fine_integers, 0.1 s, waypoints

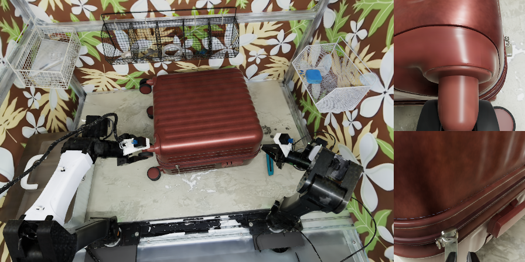R 269 -309 115, 60 75 -28, 78 -62 0, 8. L 254 165 196, 23 -70 -68, -96 -5 -27, 46. Camera -112 -14 888, 53 -3 -85, -7 -100 -2
26897,-30936,11535,-19558,-9414,-14637,756,25378,16538,19573,17835,-18937,10366,4616

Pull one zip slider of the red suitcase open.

35636,-32003,12422,-19957,-9479,-14649,386,25799,16550,19568,17794,-19124,10567,118
